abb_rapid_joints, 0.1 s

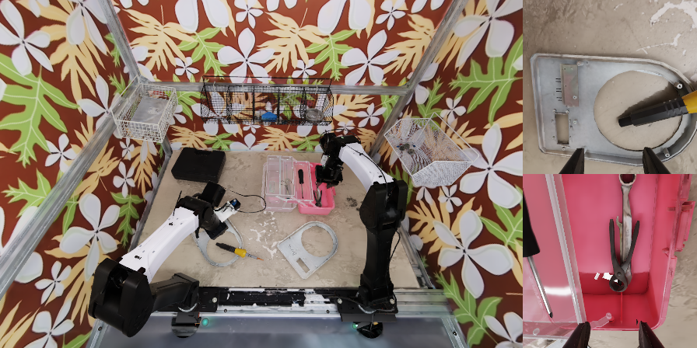R joints 12 123 116 -81 -4 17, 410 -203 138, 2 7 -100, -10 -99 -7, 35. L joints -21 69 50 -56 1 28, 222 220 118, 22 -9 -97, -75 -65 -11, 45. Camera -127 65 865, 63 -1 -77, 0 -100 1
T_ROB_R: MoveAbsJ [12.1,122.6,115.5,-80.6,-3.6,17.4], vmax, fine, tool0;
T_ROB_R: g_MoveTo 34.5;
T_ROB_L: MoveAbsJ [-21.3,69.4,49.8,-55.8,0.5,28.2], vmax, fine, tool0;
T_ROB_L: g_MoveTo 45.4;

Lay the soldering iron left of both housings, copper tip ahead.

T_ROB_R: MoveAbsJ [23.0,115.5,109.8,-86.7,-1.5,44.0], vmax, fine, tool0;
T_ROB_R: g_MoveTo 34.0;
T_ROB_L: MoveAbsJ [-28.2,72.4,49.1,-58.0,0.0,46.2], vmax, fine, tool0;
T_ROB_L: g_MoveTo 46.4;
